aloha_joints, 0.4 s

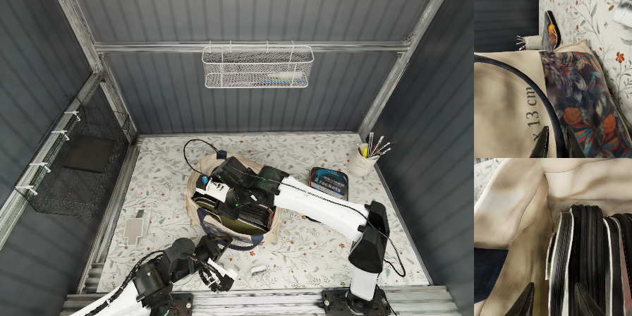R joints 59 108 104 -52 -6 -11, 239 115 215, 19 52 -83, 94 -33 1, 41. L joints -54 26 12 -7 0 96, 152 91 150, 54 -77 -35, -13 34 -93, 15. Camera -118 63 893, 63 -1 -78, -2 -100 -1
[-0.948, 0.460, 0.211, -0.115, 0.006, 1.669, 0.17, 1.023, 1.891, 1.814, -0.912, -0.102, -0.196, 0.45]

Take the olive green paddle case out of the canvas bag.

[-0.946, 0.459, 0.211, -0.115, 0.010, 1.669, 0.00, 1.028, 1.899, 1.689, -0.769, -0.090, -0.186, 0.43]
